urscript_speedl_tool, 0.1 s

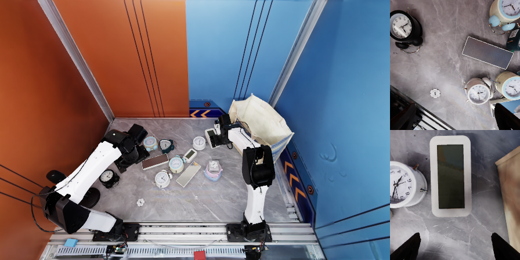R 150 806 585, -10 92 39, 96 -1 28, 90. L -289 690 380, -16 97 20, 77 0 64, 94. Camera 901, 0 76 65, 100 0 0

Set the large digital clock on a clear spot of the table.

speedl(in_tool([-0.004, -0.001, 0.000, -0.01, -0.01, 0.02]), a=5) # right
rq_move(8) # right
speedl(in_tool([0.000, 0.000, 0.000, 0.00, 0.00, 0.00]), a=5) # left
rq_move(0) # left
